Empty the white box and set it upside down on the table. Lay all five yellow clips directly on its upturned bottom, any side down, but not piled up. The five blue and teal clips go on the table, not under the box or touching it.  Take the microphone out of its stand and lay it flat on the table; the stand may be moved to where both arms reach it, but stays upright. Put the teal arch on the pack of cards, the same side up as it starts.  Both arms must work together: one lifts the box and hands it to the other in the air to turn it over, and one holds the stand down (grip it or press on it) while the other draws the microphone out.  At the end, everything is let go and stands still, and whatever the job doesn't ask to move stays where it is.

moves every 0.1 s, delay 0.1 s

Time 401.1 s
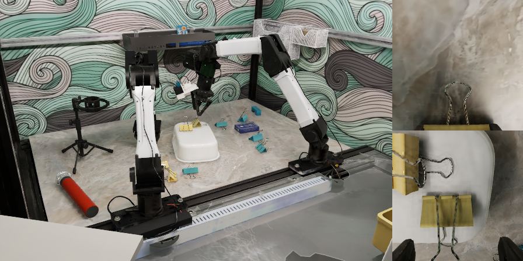C523 R503617579476597499481496598061 L456650562500597525600500498049

R575477544502544507500 L537427481499531501490
R571485553504548509500 L549412487503540501490
R561487557507549511513 L559409489505547500490
R557487557508548512513 L563415483504549500490
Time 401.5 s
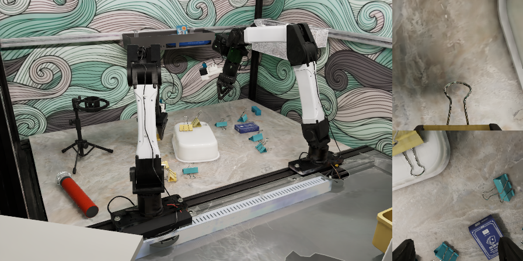C523 R529607590472595512523495597064 L465636557505598518596500471049

R557484557509549513507 L568434474501550500490
R559481558509549513500 L573450469500550500490
R562481559509550513500 L576460466500549499490
R562481558509549513500 L576463468501547499490
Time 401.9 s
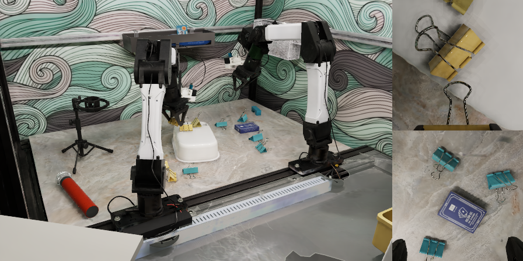C523 R547602604472591530561493579073 L483623553512598514574501433049

R554485550508543512500 L564464474502540498490
R545487543507536510500 L553466480503534497490
R526492529505524507500 L531474486502521497490
R510495518504514504500 L514482491501511498490
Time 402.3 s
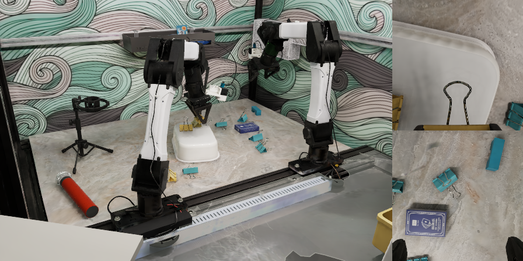C523 R568597619481586548591498541073 L507616545517598506535500406049

R501496512503508503500 L504487494500505498490
R499497511503505502500 L503488497501503498490
R499497510503504501500 L503487498
R499497510503503501500 L504487499
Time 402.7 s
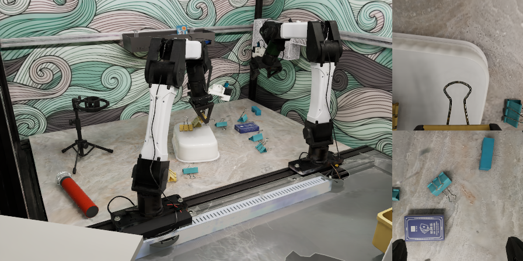C523 R570597621482585549594500535073 L509615544517598504529499404049

R499498509503503500500 L503488499
R499499507 L503490500
R499500506 L502493499
R498501504 L501494499
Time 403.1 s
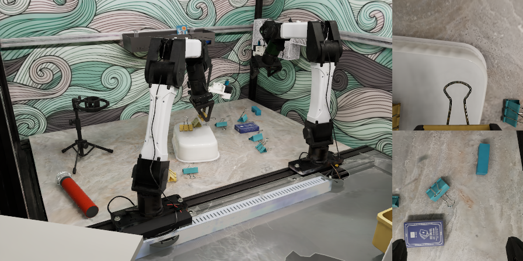C523 R570596622483583552595500532073 L509614544519598504528499404049

R498501502 L501495500
R498502500 L501495500
L500495500
L500496500
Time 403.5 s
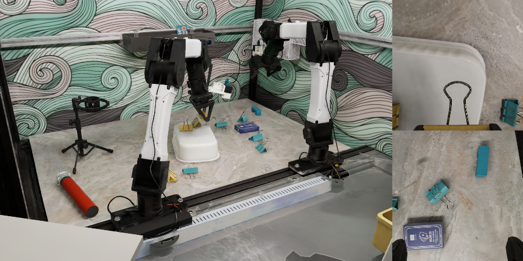C523 R569596623483583553595499532073 L509613543519598504528498404049

L500495500
L500496500
L500498500
hold
